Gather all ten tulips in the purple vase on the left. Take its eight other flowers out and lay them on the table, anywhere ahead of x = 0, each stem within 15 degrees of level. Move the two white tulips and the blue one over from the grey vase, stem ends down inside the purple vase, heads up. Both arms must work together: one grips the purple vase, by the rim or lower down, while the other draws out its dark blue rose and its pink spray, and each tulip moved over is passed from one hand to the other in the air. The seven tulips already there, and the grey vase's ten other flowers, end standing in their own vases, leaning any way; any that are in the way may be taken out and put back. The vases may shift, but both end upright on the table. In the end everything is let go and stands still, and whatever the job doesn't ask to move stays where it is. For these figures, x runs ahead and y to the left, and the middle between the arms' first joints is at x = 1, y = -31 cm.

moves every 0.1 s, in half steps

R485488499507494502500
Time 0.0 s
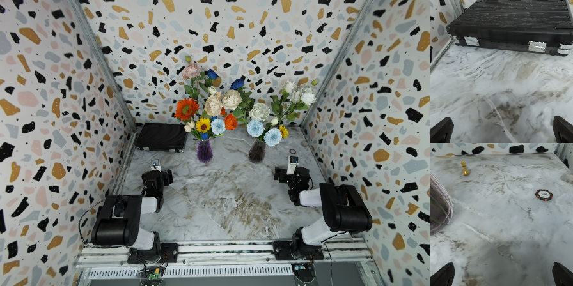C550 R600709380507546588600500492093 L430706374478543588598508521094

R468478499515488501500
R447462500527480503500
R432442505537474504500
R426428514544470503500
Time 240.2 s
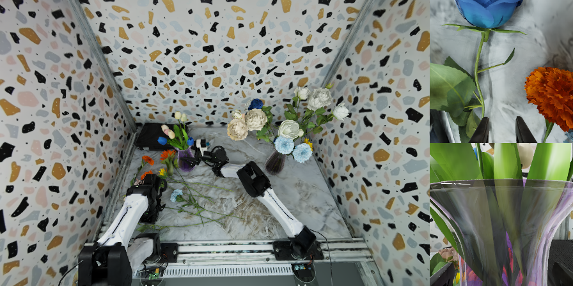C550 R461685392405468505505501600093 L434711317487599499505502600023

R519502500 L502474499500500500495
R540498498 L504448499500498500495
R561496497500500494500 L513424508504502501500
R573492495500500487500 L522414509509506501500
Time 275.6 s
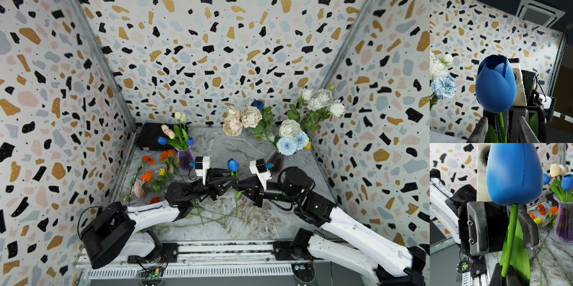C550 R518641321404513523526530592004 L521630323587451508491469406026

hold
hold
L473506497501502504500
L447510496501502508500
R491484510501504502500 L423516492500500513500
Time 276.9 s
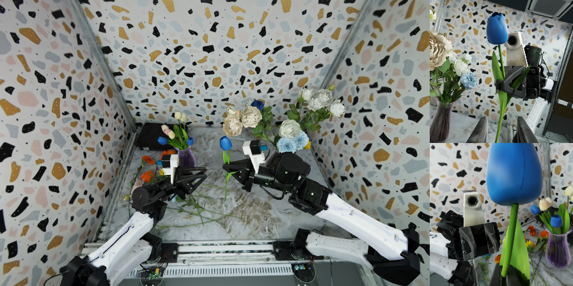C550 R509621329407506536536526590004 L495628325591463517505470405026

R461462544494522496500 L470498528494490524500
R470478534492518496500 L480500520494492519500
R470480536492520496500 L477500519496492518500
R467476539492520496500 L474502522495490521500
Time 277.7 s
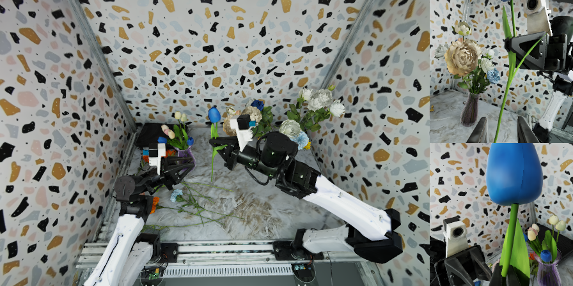C550 R498602340414501551550525583004 L484622332592477532525472407026

R454470550498524501500 L468500524497488520500
R464484541497520499500 L478500514500492517500
R467486544500522500500 L479502512500494517500
R466480546501524502500 L477504513500492517500
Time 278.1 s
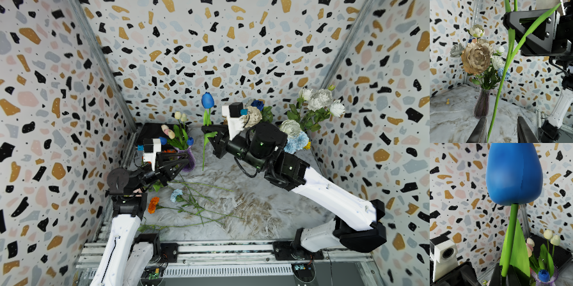C550 R493594346420496560557526578004 L480620334591484539534474410026

R456466554504526505500 L470500517500488519500
R465486540502520499500 L481502513501492515500
R465490544504520501500 L481504513499492515500
R462482548507522502500 L476506517497492516500
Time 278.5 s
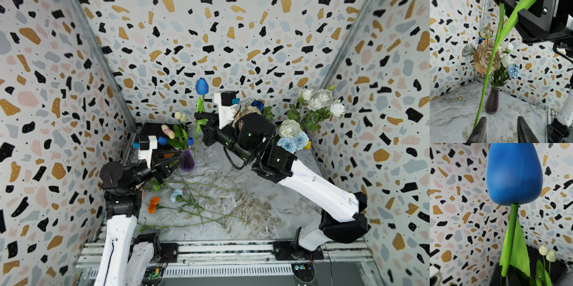C550 R488587353427490567563526573004 L476619336589490545542478412026

R460476548508522504500 L473502518499490515500
R453486559510524503500 L472504516500490517500
R452496568509526501500 L474508516500490517500
R452500568511524502500 L474508516500490517500
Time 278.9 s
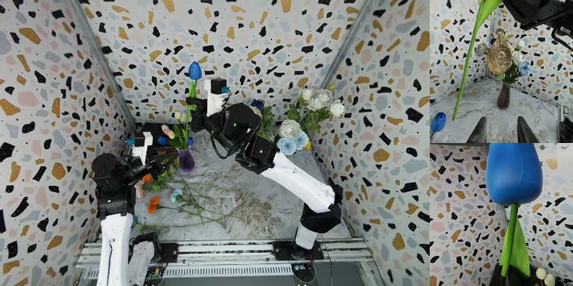C550 R481580362435481574570525567004 L471617338585496552551482416026

R453514576511526500500 L471506515500488519500
R455522582513528500500 L469506515499484520500
R464520572510524499500 L474506511500488517500
R472546563503526497500 L474508503499482520500
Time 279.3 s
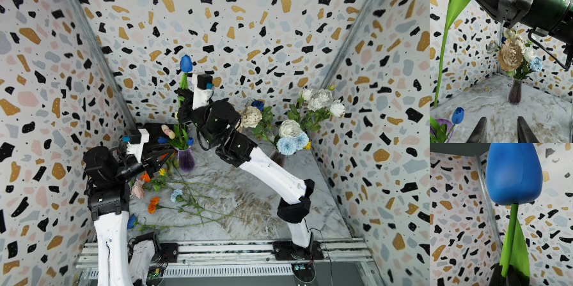C550 R475580372445474579576523561004 L467615340581502559559489420026

R474570552499526496500 L469510496497476522500
R476582540494526496500 L476506468497468522500
R474598539492526494500 L486508443497466522500
R471592532491520493500 L494516447495474517500
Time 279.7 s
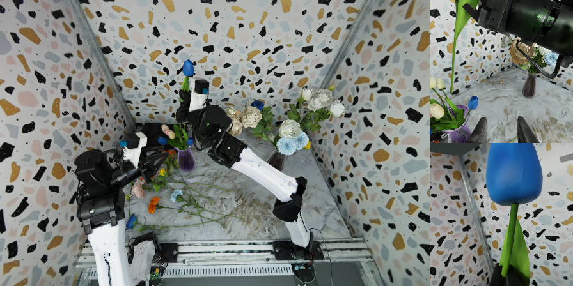C550 R475586378456474586583524550004 L464614334570509571571496430026

R467598527489518493500 L497514446494476513500
R469602526489520493500 L498514452493476509500
R467612527487522494500 L495520474489482506500
R466622529487524492500 L497516486493490505500
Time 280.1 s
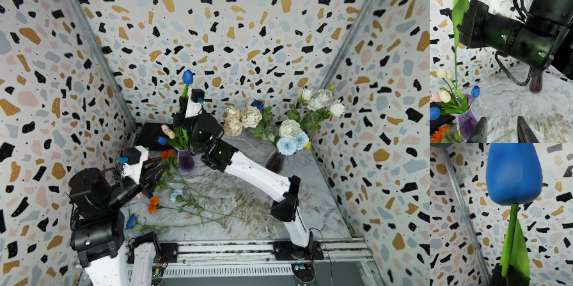C550 R473595380465476591587527541004 L465614325561513578579500438026

R467628531484524491500 L494510502494496502500
R468628530484524491500 L494510508
R472624529487524492500 L498506507
R473622527487524492500 L498502507
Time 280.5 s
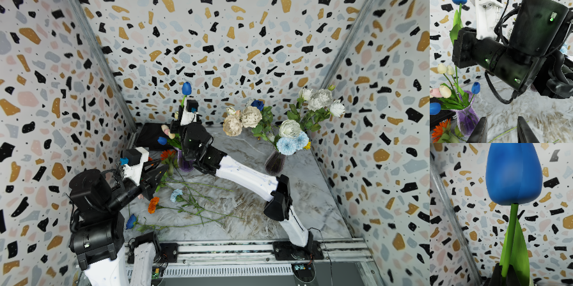C550 R471608384476481595591528529004 L464615325560514579580499439026

R472626523488522491500 L498502507
R469626520490522489500 L498502507
R469626515492522488500 L499500504
R469626513493522486500
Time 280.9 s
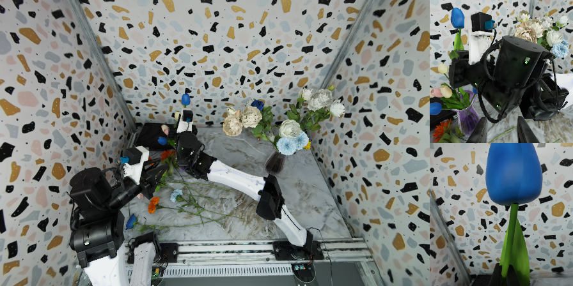C550 R469621387486483598594528518004 L464615326560515578579499439026

R474622511493520488500
R477616508493518488500
R482612509496516489500 L503498497
R483614511496514489500
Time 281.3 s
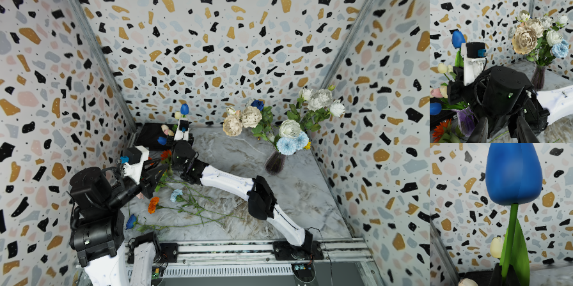C550 R467633389495484599596527509004 L464615326560515578579499439026

R481622511495510487500
R480624509495506485500
R483608506495504485500
R482594502495496485500
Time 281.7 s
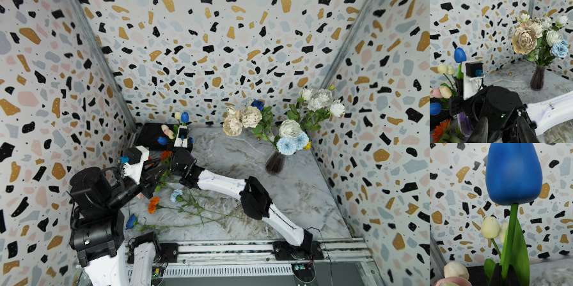C550 R466644390498484599597525506004 L464615326560515578579499439026

R483584500497490486500
R481582500496486484500
R481572500496484484500
R485550499498486488500
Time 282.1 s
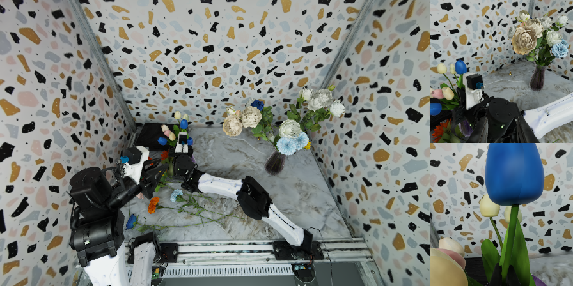C550 R465653390493484599597522510004 L464615326560515578579499439026

R486540497499486490500
R487532494499486490500
R487532494499484490500
R489530493499482490500
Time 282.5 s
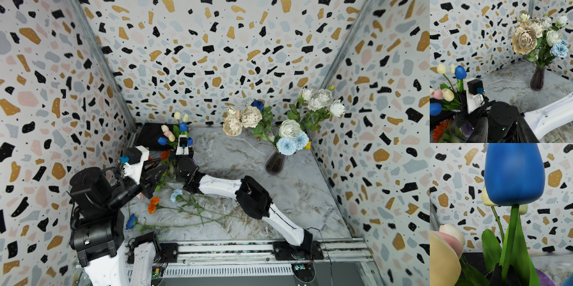C550 R464657390488484598597519515004 L464615326560515578579499439026

R489526493497484491500
R490522495497488492500
R492518494495492493500
R494516496495492493500
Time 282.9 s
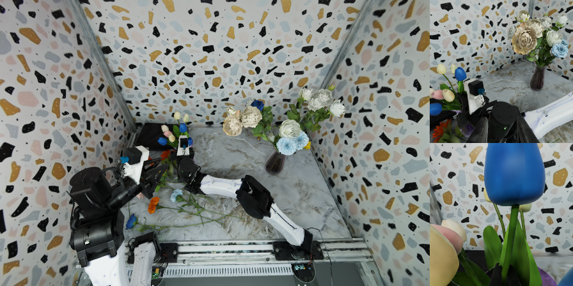C550 R463658390485483597597518518004 L464615326560515578579499439026

R494516496495494493500
R494516496495494493500
R494516496495494493500
R494516496495496493500
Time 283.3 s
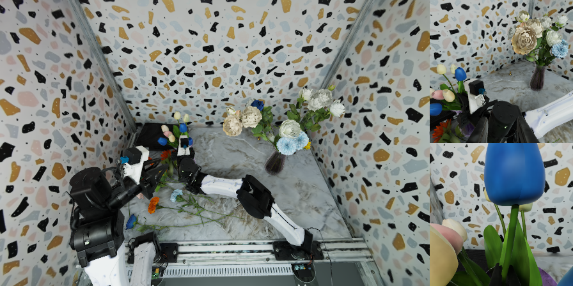C550 R463658390483484597596518520004 L464615326560515578579499439026

R495516498496498495500
R495516498496498495500
R495514498
R495514498
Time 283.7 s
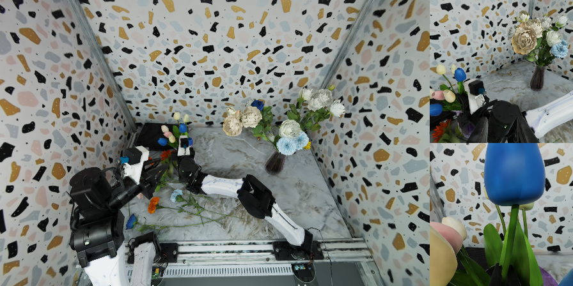C550 R463659390482485597596517521004 L464615326560515578579499439026

R497510499
R497508499
R497508499
R497508499
R497508499
R497508499
R497508499
R497508499
R497508499
R497508499
R497506499
R497506499
R497506499499500498519
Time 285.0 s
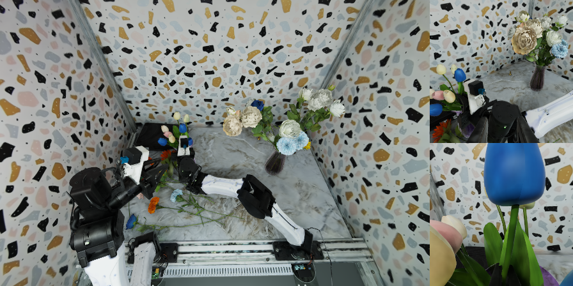C550 R463659390482486597596517521007 L464615326560515578579499439026

R497506499499500498519
R500502500500500500512
R504496505
R505496507
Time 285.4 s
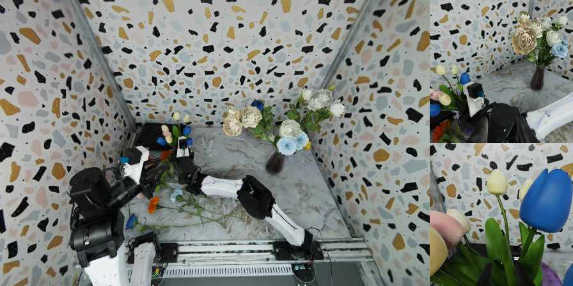C550 R462660389481487597597515521021 L464615326560515578579499439026

R505496507
R505496507
R505496507
R505496507
